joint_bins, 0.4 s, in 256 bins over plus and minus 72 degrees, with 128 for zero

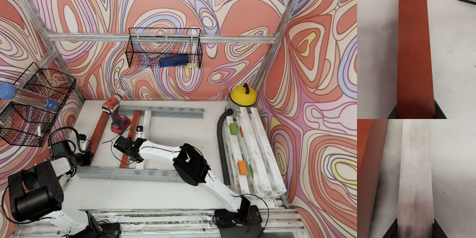R joints 58 143 120 -45 37 56, 386 108 48, 67 -8 -74, -12 -99 0, 35. L joints 22 96 42 1 20 25, 372 393 35, 64 -10 -76, -16 -99 0, 30. Camera -118 -16 872, 63 -8 -77, -12 -99 1

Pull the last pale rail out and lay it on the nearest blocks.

128 128 128 128 128 128 0 128 128 128 128 128 128 0
